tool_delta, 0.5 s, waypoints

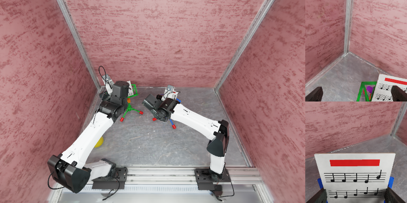R 115 562 482, 38 36 85, 91 1 -41, 77. L -217 491 488, -48 28 83, 83 -15 53, 91. Camera 863, 2 78 63, 100 -3 0

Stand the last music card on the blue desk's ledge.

R494500502500499498494 L500500500501500500501
